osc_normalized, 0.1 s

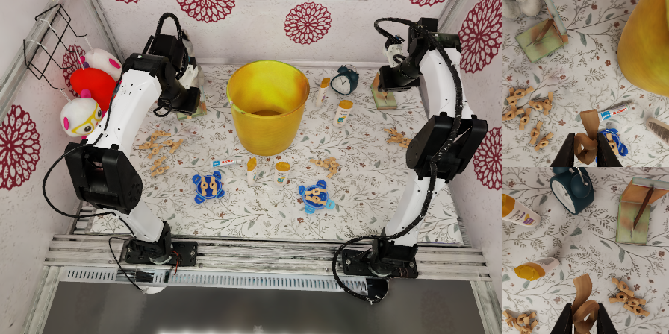R 478 -328 196, 39 9 -92, 17 -99 -3, 19. L 357 240 213, 35 -13 -93, -21 -98 6, 19. Camera -190 34 873, 49 3 -87, 5 -100 -1

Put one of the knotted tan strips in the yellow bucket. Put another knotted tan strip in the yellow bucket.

[0.006, 0.155, 0.086, 0.021, -0.062, 0.049, 0.75, 0.044, -0.076, 0.097, -0.029, -0.087, -0.031, 0.87]
